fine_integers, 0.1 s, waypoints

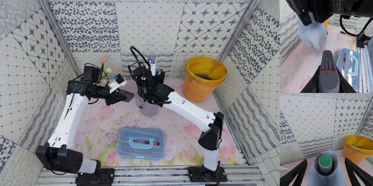R 422 -6 401, 95 -27 -14, -27 -96 0, 86. L 302 146 330, 28 -77 -58, -94 -34 -1, 26. Camera -133 69 885, 63 -1 -77, -1 -100 0
42163,-638,40140,22231,-3096,19302,8581,30242,14574,33013,19619,-13883,10252,2573

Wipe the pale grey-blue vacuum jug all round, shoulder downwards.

42162,-640,38161,22326,-2950,19326,8715,30199,14634,32943,19545,-13905,10310,1244
